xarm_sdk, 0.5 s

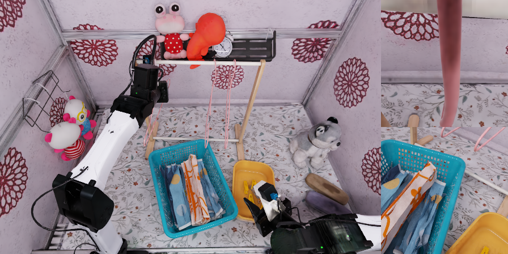R 120 -121 264, 81 44 -39, 52 -84 13, 40. L 486 173 372, 89 -6 -44, -4 -100 5, 4. Camera -130 61 886, 64 -1 -77, -2 -100 -1
right.set_servo_cartesian([119.7, -120.7, 264.4, 161.7, -66.0, 48.4])
right.set_gripper_position(364)
left.set_servo_cartesian([485.7, 173.0, 371.6, 173.3, -63.6, 3.6])
left.set_gripper_position(38)

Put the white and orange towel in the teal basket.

right.set_servo_cartesian([120.5, -121.6, 261.3, 160.3, -65.6, 49.5])
right.set_gripper_position(370)
left.set_servo_cartesian([498.7, 172.7, 360.4, 171.1, -69.2, 5.5])
left.set_gripper_position(0)
